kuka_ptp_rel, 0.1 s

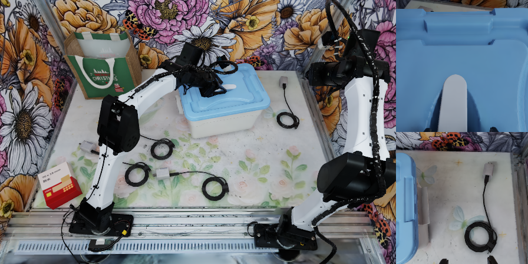R joints -13 96 107 -57 -15 -14, 438 -351 321, 72 11 -68, 14 -99 -1, 28. L joints -28 132 122 -32 34 28, 481 -71 196, 26 -79 -55, -95 -30 -3, 44. Camera -162 -7 844, 55 2 -83, 6 -100 2

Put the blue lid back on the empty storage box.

R: GRIP(28.5)
L: PTP_REL {A1 0.55, A2 -2.19, A3 -2.22, A4 0.10, A5 0.42, A6 0.44}
L: GRIP(44.3)
